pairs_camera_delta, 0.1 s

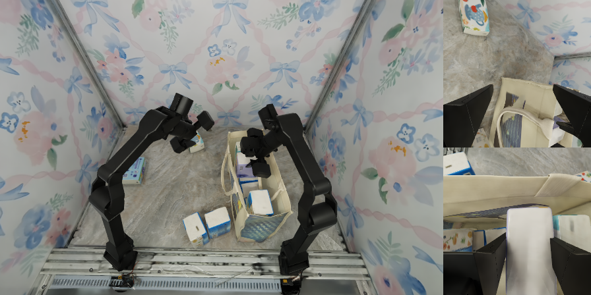R 99 50 733, -45 49 75, -5 -85 53, 41. L -78 -44 769, 45 13 88, 75 -59 -30, 84. Camera 867, 1 -63 -77

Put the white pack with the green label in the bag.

R: position x=+0 y=-3 z=+5 rotation rx=-0.1 ry=+0.0 rz=+0.0 grip=-41 | L: position x=-1 y=+0 z=+6 rotation rx=-0.1 ry=-0.7 rz=+0.6 grip=+2
